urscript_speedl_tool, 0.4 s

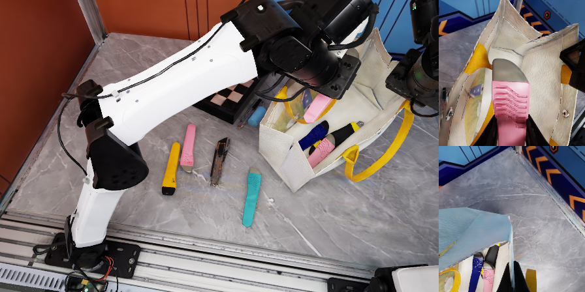R 369 406 398, 39 79 48, 73 5 -68, 4. L 212 379 402, 61 67 42, 68 -17 -72, 30. Camera 687, 0 83 56, 100 0 0

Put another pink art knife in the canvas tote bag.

speedl(in_tool([0.000, 0.000, 0.000, 0.00, 0.00, 0.00]), a=5) # right
rq_move(255) # right
speedl(in_tool([-0.073, 0.010, 0.111, 0.00, -0.10, 0.14]), a=5) # left
rq_move(255) # left
